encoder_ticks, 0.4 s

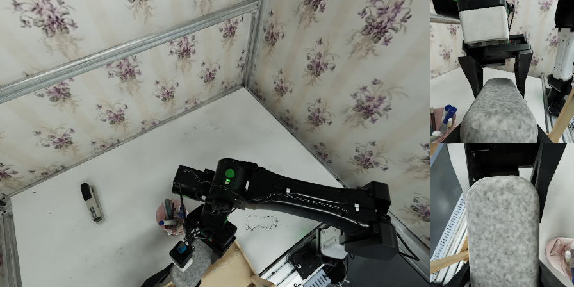R joints 43 104 99 -79 -39 -64, 193 11 218, -34 53 -78, 92 36 -16, 65. L joints -32 44 11 34 40 -4, 171 69 223, 31 -95 1, -95 -31 4, 65. Camera 151 1 757, 44 -28 -86, -54 -84 0
2541,3230,3179,1150,1608,1323,65,1688,2545,2171,2431,2503,2007,65

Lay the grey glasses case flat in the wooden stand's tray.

2538,3220,3167,1158,1595,1316,57,1688,2545,2171,2431,2503,2007,93
